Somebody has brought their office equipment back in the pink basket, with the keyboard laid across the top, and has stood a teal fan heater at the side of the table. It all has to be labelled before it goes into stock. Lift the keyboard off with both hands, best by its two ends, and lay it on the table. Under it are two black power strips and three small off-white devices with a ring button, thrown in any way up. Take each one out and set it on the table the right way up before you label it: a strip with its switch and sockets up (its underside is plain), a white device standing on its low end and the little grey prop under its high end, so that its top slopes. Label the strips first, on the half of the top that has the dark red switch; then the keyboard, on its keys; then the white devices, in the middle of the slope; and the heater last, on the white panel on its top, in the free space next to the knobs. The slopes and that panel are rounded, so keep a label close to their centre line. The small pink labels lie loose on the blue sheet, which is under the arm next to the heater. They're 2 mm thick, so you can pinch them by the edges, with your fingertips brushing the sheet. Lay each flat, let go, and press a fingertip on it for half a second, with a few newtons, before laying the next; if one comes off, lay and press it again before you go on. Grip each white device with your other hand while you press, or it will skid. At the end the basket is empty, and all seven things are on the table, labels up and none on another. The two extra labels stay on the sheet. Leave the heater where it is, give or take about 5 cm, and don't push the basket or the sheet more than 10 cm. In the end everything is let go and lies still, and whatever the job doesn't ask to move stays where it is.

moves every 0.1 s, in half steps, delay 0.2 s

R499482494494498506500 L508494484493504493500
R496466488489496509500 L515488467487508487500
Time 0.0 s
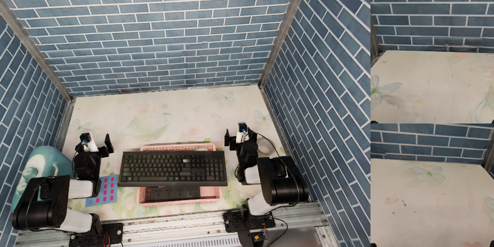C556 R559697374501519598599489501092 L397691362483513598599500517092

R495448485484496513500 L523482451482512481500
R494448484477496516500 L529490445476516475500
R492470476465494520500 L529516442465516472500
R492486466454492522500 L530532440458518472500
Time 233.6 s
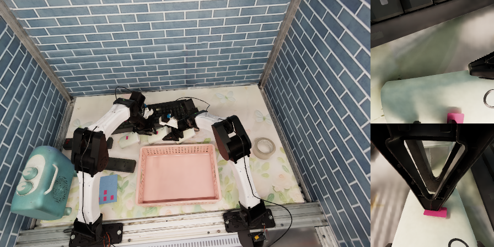C556 R469713378414550491490502600065 L458711377541591502591459492023

R500500500500500500504 L508528491494502501500
L508528491494502501500
L508530491494502501500
L508530491494502501500
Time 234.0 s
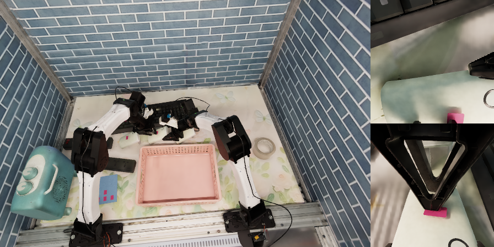C556 R469713378414550491490502600065 L458711377541591502591459492023

R500500500500500500490 L508530491494504501500
L504516498497502501500
R499498502500500500504 L502504504500502500500
L497490505501500498500
L491476503
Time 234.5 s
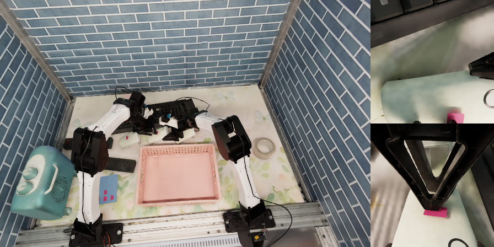C556 R469713378414550491490502600065 L458711377541591502591459492023

R500500500500500500524 L479452503
R499500502500500500524 L467428502
R499498502502500501515 L458410491
R498496503 L444402480506502499500
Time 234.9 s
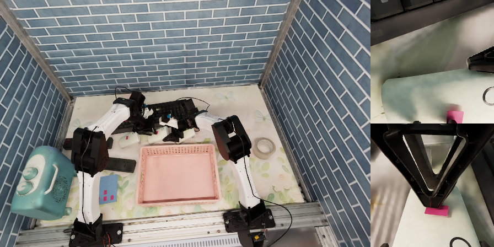C556 R469714378415551490490503600080 L457710377540591501591460493023

R497496505 L452416475506502499500
R507476504 L454414458509500501500
R518458505 L453418440508500506500
R527440506 L447426427508498510500
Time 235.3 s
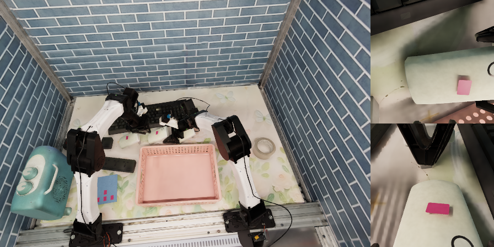C556 R469714378415551490491503599088 L451704375539592499592461495023

R533422505 L441432430508496513500
R535408509 L438440428510494514500
R536408504 L436446427509492515500
R524434497 L453452452509494511500
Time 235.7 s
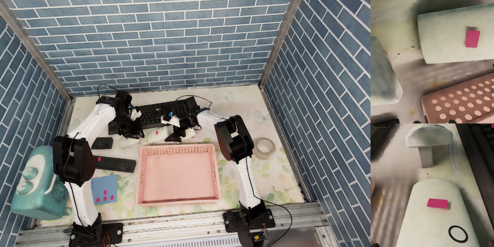C556 R473709378415552491491503600088 L445699363535594498594465497023

R533448490 L453456455509494511500
R543454490496496502500 L449464447508494513500
R555448493 L439468429506492513500
R543448497 L454462450509494511500
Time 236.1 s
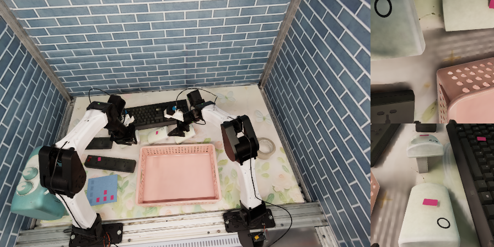C556 R477702380415553492491501600088 L438696354529596498596471499023

R552452494503492499500 L455466451509494511500
R563462491502488494500 L453476445508494513500
R580470491499486490500 L442484428506490513500
R565486488497488491500 L454476450508492510500
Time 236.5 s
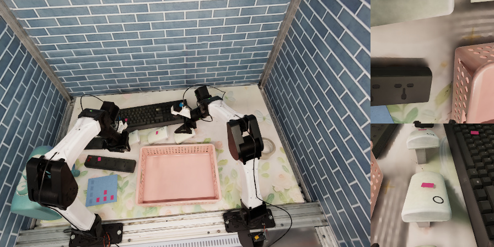C556 R485697382416554492491500600088 L432695344523597499597477502023

R572508485493490488500 L454478453509492511500
R575526480489488483500 L454486446508494513500
R586532482489486481500 L445496428505492515500
R566530484488488485500 L455486451507494512500
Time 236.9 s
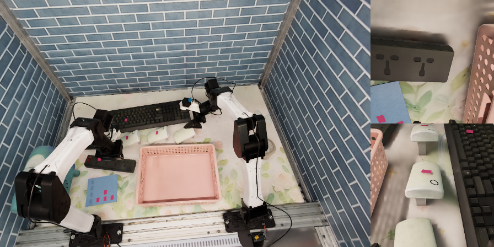C556 R496691384419557492487495599088 L426696335518598498598482505023

R573528484488490485500 L454488453508494513500
R575526480488488482500 L454496446507494514500
R580524484489488483500 L449504433505494515500
R565522481488490485500 L458494451506496513500
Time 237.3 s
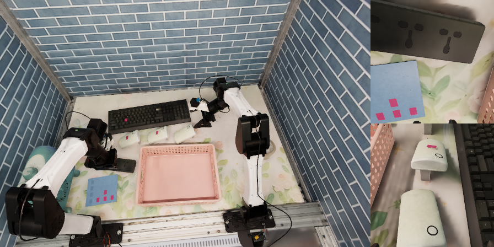C556 R507692385423563490483495598088 L420698325513599498599488509023

R544524476485492490500 L462492460507496512500
R519522474484494495500 L465494465505498511500
R505520477485496497500 L466496461505498511500
R502518479485498497500 L470494469506500509500
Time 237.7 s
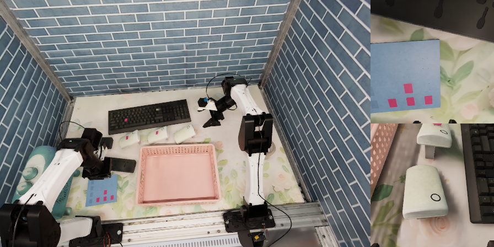C556 R517693386427568488479495598088 L415700317507600497599493513023

R500518481485498497500 L475492472506500509500
R500518481485498497500 L477492477506500506500
R500516486487500498500 L480490480506500506500
R499510490491500499500 L480490480506500506500
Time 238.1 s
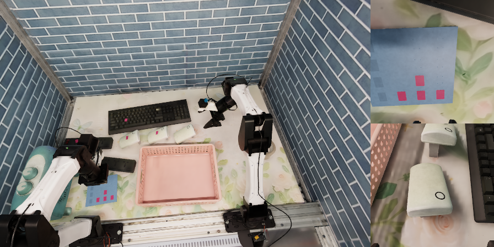C556 R517694384428568486478497597088 L412702312504600497599496514023

R499502494 L483490479506500506500
L482490481506500506500
L484488485504500505500
L488488490
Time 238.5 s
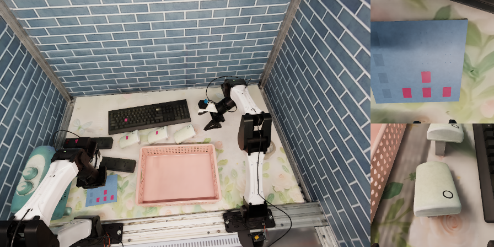C556 R517695383429568483478501597088 L410703310502600498599498515023

L491486492
L491486492
L491486492
L490488493
L492488494
